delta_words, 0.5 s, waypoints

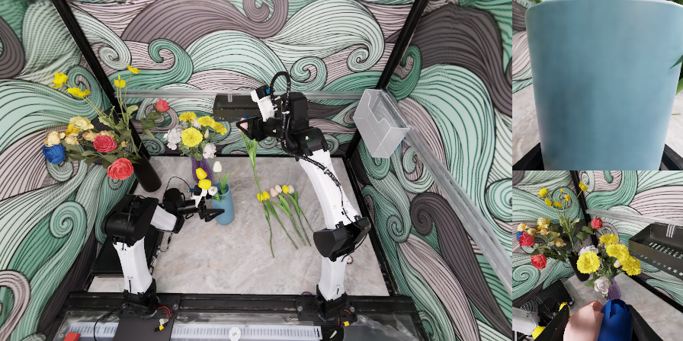R -36 418 566, -81 23 54, 58 25 77, 51. L -148 758 488, 98 2 21, 21 -2 -98, 87. Camera 886, 0 75 66, 100 0 0

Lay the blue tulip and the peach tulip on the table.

R right 60 down 178 near 24 tipnear 23 cw 12 tipright 26 close 11 L right 0 tipaway 0 close 16
